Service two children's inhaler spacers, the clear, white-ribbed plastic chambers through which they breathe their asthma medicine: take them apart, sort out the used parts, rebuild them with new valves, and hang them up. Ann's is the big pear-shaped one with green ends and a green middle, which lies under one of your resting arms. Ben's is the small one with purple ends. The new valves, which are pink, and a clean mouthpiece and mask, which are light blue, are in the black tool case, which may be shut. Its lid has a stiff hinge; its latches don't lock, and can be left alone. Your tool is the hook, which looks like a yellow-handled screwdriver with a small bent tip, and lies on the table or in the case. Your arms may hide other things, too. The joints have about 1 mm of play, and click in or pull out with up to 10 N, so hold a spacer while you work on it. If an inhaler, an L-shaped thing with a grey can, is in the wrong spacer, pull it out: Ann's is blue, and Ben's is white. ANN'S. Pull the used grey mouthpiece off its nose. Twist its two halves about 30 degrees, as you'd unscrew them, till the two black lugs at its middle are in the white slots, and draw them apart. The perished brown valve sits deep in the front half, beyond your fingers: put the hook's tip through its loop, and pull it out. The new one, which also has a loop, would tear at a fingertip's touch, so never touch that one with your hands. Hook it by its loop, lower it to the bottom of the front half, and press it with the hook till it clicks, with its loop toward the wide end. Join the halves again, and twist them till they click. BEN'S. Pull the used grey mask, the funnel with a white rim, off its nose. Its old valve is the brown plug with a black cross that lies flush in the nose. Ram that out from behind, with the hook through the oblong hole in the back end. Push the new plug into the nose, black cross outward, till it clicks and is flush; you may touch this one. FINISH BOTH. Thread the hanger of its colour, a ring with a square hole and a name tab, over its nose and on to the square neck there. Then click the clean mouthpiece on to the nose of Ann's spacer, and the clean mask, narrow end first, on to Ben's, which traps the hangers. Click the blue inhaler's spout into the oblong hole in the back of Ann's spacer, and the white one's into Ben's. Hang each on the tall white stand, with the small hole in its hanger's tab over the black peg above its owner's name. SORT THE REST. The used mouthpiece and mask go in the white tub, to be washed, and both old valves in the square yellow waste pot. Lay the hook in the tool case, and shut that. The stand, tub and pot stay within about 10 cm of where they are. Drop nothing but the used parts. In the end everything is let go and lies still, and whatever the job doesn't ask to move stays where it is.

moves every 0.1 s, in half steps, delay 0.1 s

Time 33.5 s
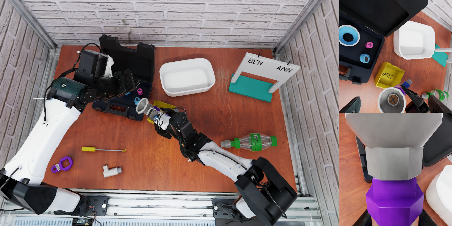C570 R489702325441549565556467576046 L466665336541580544582446521085

R487418540525506519490 L517488452487494492500
R487422538523506518490 L512488455489496494500
R488430532521506516490 L509492459491496496500
R491448525516504513490 L511490459491498496500
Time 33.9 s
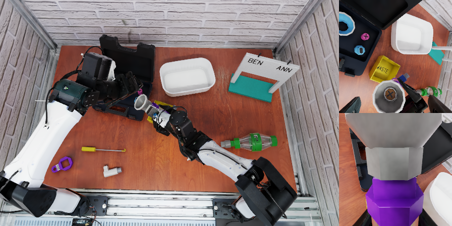C570 R487697327440543567558466574046 L469664333543580542579444525085

R498470514511504508490 L511490459492498497500
R501486506505502505490 L509490461492498497500
R502494502 L509488461492498497500
R502500500 L507488463492498497500
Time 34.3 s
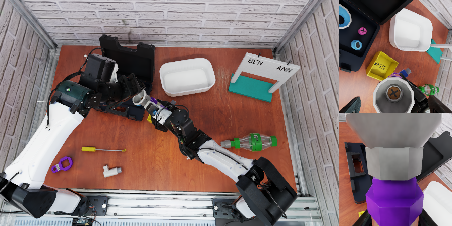C570 R486691330439536571561464571046 L472664330544580540578443527085

R502504498 L502490466494498497500
R502504498 L499490469
R500504498 L497490473
R500504498 L496490475
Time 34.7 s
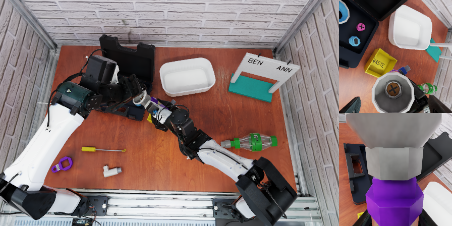C570 R486691330439536571561464570046 L472664329545580539577443528085

R500504498 L498492475
R500504498 L498492475
R500504498 L498492479
R500504498 L496496487
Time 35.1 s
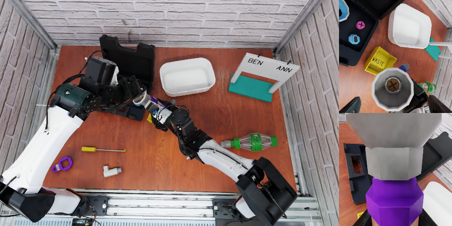C570 R486691330439536571561464570046 L473663328546580539577442528085

R500504498 L495502493
R500504498 L498506498
R500504498 L498506500
R500504498
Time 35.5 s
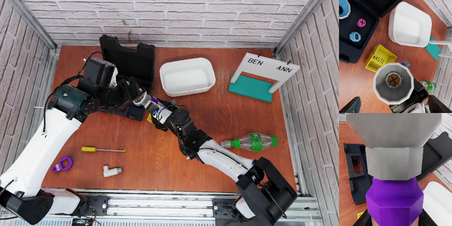C570 R486691330439536571561464570046 L472662326546580539577443529085

R500504498
R500504498
R502504498
R502504498 L507512507
R502504498 L510522512
R502504498 L512522514504500501500
R502504498 L515522519
R502504498 L515520521
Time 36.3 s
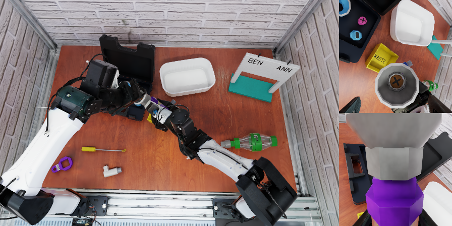C570 R486691330439536571561464570046 L473666326546581537577443529085

L515518521
L512520523502498500500
L513522521
L513526521
